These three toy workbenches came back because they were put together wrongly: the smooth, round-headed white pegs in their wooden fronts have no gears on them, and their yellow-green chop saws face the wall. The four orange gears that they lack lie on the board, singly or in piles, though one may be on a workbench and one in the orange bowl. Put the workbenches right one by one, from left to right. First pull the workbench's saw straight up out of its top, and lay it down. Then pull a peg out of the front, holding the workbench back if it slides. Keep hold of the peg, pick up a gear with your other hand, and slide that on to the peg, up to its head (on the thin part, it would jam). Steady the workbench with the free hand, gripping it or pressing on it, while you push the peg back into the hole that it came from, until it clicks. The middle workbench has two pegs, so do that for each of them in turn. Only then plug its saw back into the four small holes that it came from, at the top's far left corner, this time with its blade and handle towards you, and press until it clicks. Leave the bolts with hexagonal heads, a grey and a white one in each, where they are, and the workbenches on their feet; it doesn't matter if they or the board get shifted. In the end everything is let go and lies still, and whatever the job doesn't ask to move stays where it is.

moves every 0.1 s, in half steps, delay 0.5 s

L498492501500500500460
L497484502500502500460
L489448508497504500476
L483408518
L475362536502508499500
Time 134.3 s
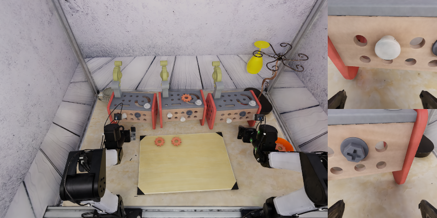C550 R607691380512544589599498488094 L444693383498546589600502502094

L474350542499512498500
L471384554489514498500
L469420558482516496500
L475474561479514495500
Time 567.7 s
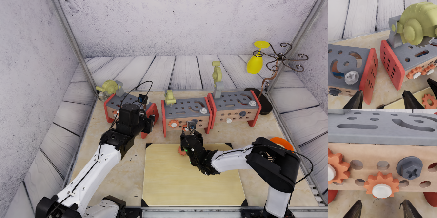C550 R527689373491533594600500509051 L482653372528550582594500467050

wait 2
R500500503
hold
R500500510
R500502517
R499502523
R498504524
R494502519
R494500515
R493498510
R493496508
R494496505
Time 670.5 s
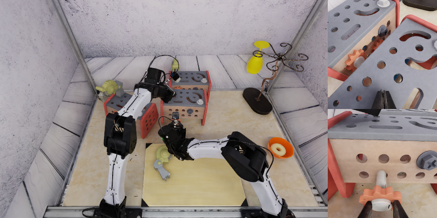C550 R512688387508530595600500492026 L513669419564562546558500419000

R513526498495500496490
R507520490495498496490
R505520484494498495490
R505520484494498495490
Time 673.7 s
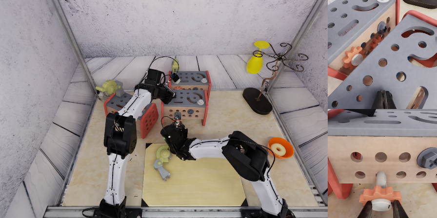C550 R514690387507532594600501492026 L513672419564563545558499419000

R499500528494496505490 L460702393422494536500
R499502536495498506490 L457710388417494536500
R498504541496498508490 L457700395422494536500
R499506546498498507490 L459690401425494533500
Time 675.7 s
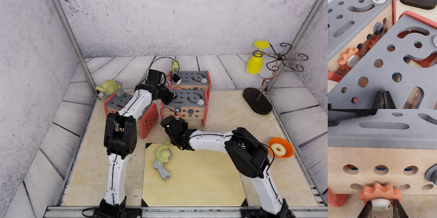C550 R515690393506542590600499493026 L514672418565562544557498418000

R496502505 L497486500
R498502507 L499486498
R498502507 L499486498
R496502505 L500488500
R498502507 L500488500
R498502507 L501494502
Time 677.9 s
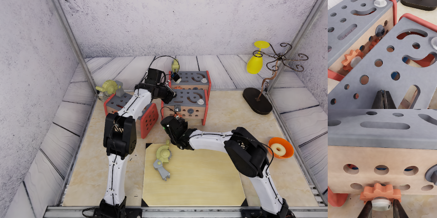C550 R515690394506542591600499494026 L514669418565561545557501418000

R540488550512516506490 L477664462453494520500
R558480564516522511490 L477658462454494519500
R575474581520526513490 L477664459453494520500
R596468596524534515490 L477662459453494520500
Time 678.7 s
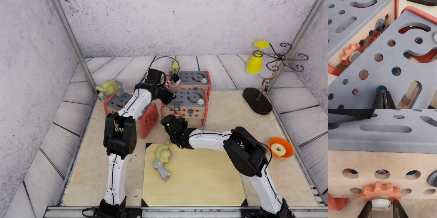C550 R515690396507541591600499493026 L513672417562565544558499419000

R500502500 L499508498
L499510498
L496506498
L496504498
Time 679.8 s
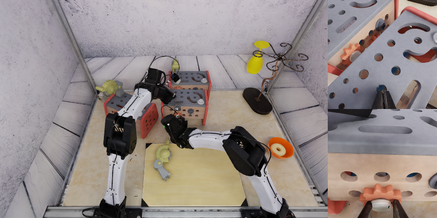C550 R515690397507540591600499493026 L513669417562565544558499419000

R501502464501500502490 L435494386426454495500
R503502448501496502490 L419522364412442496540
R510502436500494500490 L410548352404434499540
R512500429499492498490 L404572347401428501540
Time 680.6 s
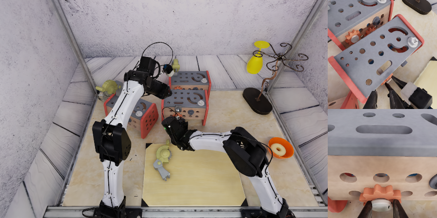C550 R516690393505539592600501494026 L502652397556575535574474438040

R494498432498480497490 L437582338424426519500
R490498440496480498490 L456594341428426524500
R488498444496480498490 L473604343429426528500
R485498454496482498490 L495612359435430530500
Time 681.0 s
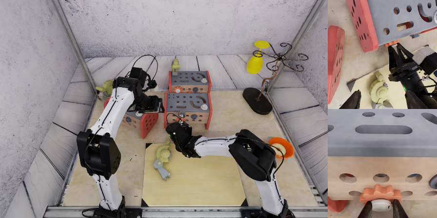C550 R519690387503538592600502496026 L490659377546586520588459475056

R483498458496484498490 L508618370439432532500
R483498463496486498490 L513608403454442529500
R482498466494486499490 L516594431466450525500
R482498466494486499490 L511570462480464520500
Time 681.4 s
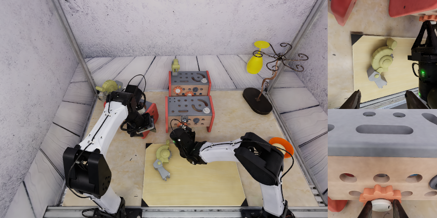C550 R521690380499537593600501501026 L482671351533594502592467523056

R481498467494488499490 L508554477488474514500
R481498467494488499490 L499540486490482510500
R482498469494488499490 L494534485490488510500
R481498472494488499490 L488528481488492511500
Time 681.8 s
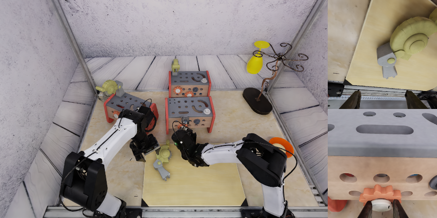C550 R522691379497537593600500503026 L485684334524596487587485547056

R482498476496490498490 L486526478487496512500
R483498480497490500490 L484526475486496511500
R485498486498492501490 L484526475486496511500
R487498492498494501490 L486522478487496510500
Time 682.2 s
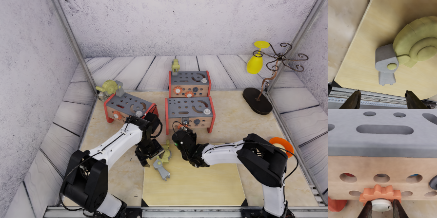C550 R522690378497537593600500504026 L488689333523597488581487557056

R488498494 L490516483489498508500
R489498496 L493510488492500506500
R489498496 L496506491495500504500
R489498496 L496502495
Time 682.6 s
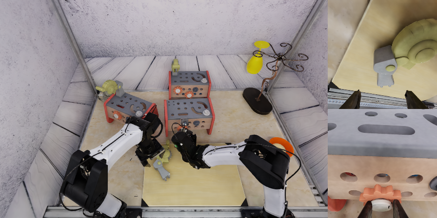C550 R521690376495539592600499506026 L488690333523597488581488558056

R490498497
R490498497
R492498499
R493498500
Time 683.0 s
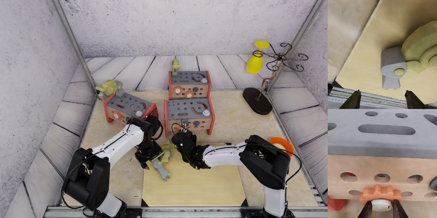C550 R521690375495539592600499506026 L487692331520597485580493559056

R493498500
R493498500
R493498500
R493498500
R493498500
R493498500
R493498500
R493498500
R493498500
R493498500500498503519
R493498500500498503519
R494496502501500504515
R512464526514514509500
R520452537521520512500
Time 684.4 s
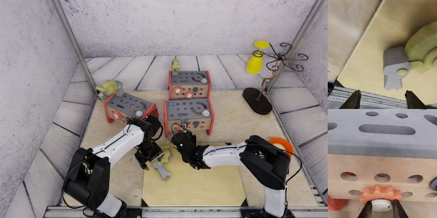C550 R520690375494539592600498507026 L487693330519597484580494559056

R521452539521520512500
R518454534520518510500
R513462525516516508500
R509470516512512506500
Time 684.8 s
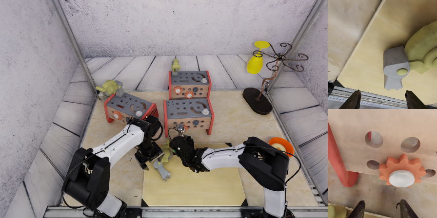C550 R516697369486549586598495518043 L487693330519597484580494559056

R504478509508508504500
R502484496504504502500
R502490486
R507486465498496501500 L504502499
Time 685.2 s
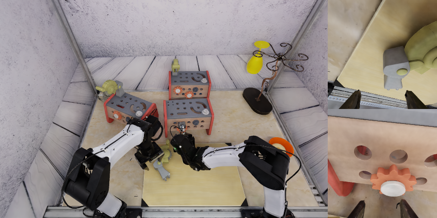C550 R518694373489544589599498513043 L487693330519597484580494559056

R513480450494490502500 L509504498
R530460443485474504500 L518510497
R539440446478458504500 L526516495
R547426465476438505500 L532524496499498498500
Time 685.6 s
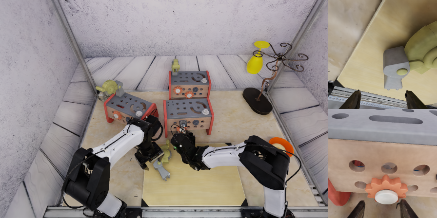C550 R519692374492541591600498510043 L487693330519597484580494559056

R552426483478426504500 L535528497
R551444492486416501500 L533532498499494498500
R540462487493408498500 L532534499499494498500
R533478481503402498500 L524534499499494498500
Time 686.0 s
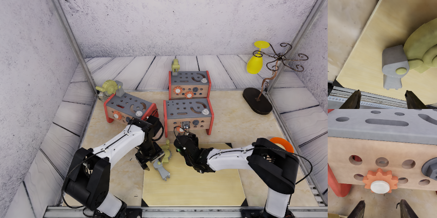C550 R523686368485543589599501516043 L488693330519597484581494558056

R529482476513402500500 L520536500
R525484469521406505500 L516536498
R517474465529412509500 L516534498
R497472460526428508500 L516530501
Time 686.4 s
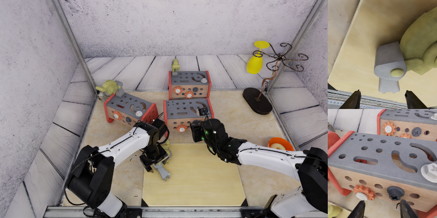C550 R538669374462543582592507539043 L493697329518597484581494558056

R483480458520442507500 L516528501
R473496457511456504500 L514526499
R471506461504466505500 L513526498
R478512467498476504500 L510522497
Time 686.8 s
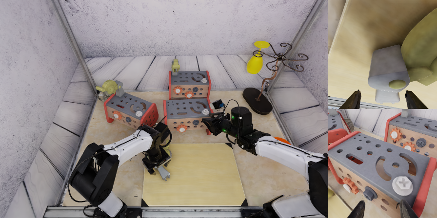C550 R550666378438538569575504566043 L494702328518597484580495559056

R484514472497482502500 L509520498
R487514475496484501500 L509514498
R489516476494486502500 L509510498
R491516477494488502500 L508508497
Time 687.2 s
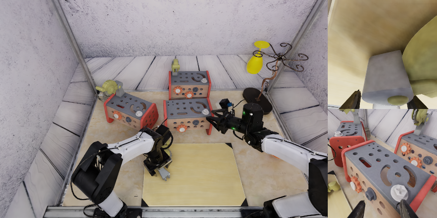C550 R550662377426530560562498578043 L495705328518597484580494559056

R492516483494492502500 L506508498
R496510491496496501500 L505508496
R498502497 L505508496
L505506496
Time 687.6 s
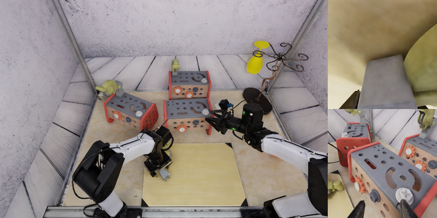C550 R548662375423529557559498581043 L496707328519597485580494559056

L503504498
hold
hold
hold
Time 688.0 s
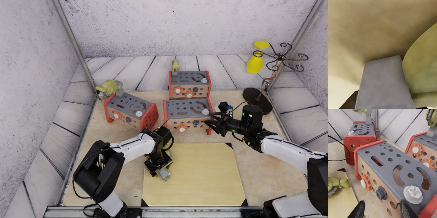C550 R548664373421529553556500583043 L496707328519597485580494560056

hold
hold
hold
hold
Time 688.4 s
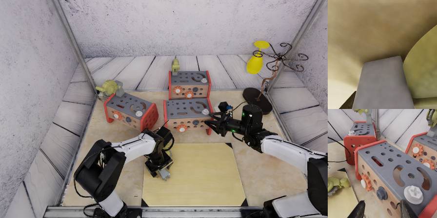C550 R547664373421529553556500583043 L496708328519597484580494560056

hold
L500500500500500500460
L499500498500500500460
L500500500500500500462
L499500498500500500466
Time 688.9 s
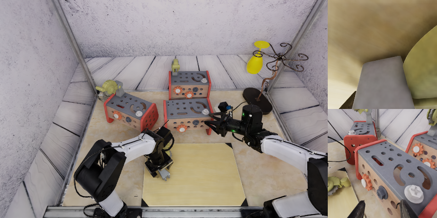C550 R548664373421530553556500583043 L496708328520597484580494560056

L500500500500500500466
L500500500500500500466
hold
hold
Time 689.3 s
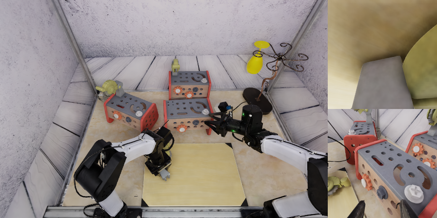C550 R548664373421530553556500583043 L496708328520597484580494560035

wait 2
L499498498
hold
L500488500
L500478500
L507456502502506493490
L515434506504512489490
L537408520513528470490
L559390533522544456490
L571382549531560442490
L576382558540570436490
L568386579550574433490
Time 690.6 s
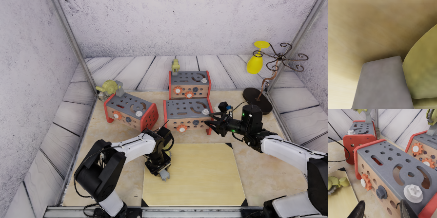C550 R548664373421530553556500583043 L496706327519596482580496559035

L564386590559578431490
L556386605567578433490
L553386618574578435490
L543380625582574436490
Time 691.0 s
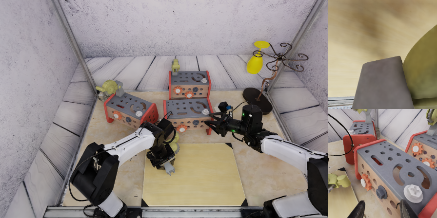C550 R548664373421530553556500583043 L504694331533593485587476542035

L537372627588574437490
L526368623596570441490
L520368617600568443490
L508384608602564447490
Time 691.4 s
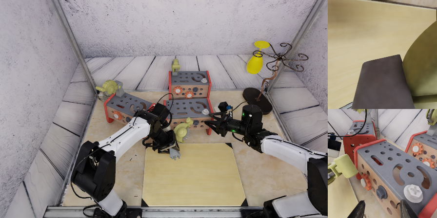C550 R548664373421530553556500583043 L512678346558581491581442499034

L501396606605562450490
L492420603609556452490
L486436605613554454490
L483456598611548458490
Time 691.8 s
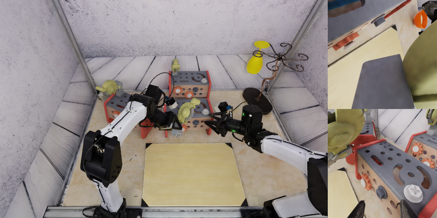C550 R548664373421530553556500583043 L515665364573568498561433459034

L482464596610542461490
L484472576591534468490
L489470563574526472490
L495468551556520478490
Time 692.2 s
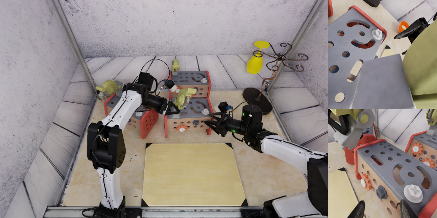C550 R548664373421530553556500583043 L514656381586551503534449421034

L499468538540514483490
L499472536529510486490
L496478535523508488490
L495482536519506488490
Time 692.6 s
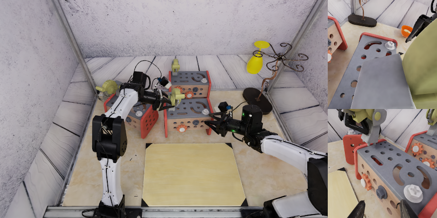C550 R548664373421530553556500583043 L510659396593537506513483402034

L493484535517506490490
L493484528513504490490
L495480521512504489490
L495476514510504490490
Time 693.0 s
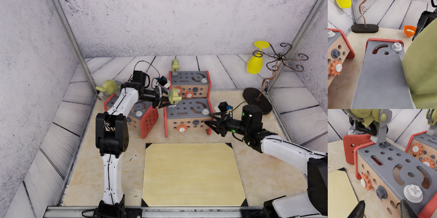C550 R548664373421530553556500583043 L510660400594533506509492401034

L496472511512504489490
L496470511513504490490
L494470509512504489490
L494470509512504489490
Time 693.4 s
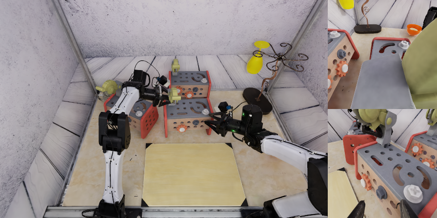C550 R548664373421530553556500583043 L510662404594533506508495400034

L494470509512504489490
L496474508511504492490
L498480507508504494490
L501490502
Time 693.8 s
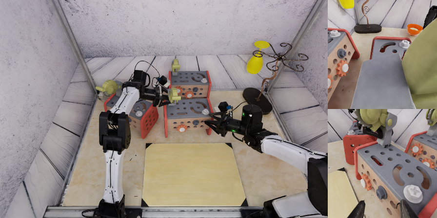C550 R548664373421530554556500583043 L510663405594533506508495400034

hold
L500508497
L500508497
L500508497
